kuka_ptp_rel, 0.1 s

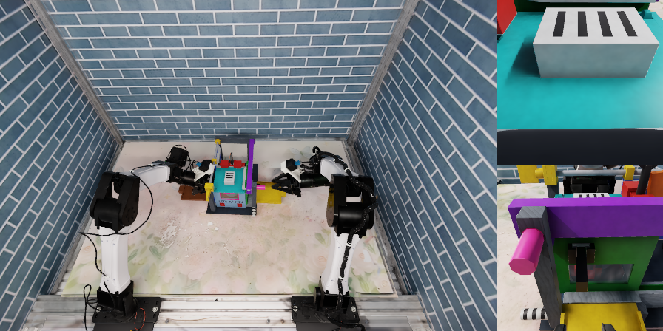R joints -4 119 85 -62 -75 -97, 384 -173 141, 5 96 -26, 100 -5 0, 24. L joints -13 128 87 -26 68 63, 414 49 88, -6 -93 -35, -100 6 2, 24. Camera -120 -86 875, 63 1 -78, 0 -100 -2

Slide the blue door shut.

R: GRIP(23.7)
L: PTP_REL {A1 1.28, A2 0.28, A3 0.93, A4 -3.58, A5 0.37, A6 3.13}
L: GRIP(25.0)
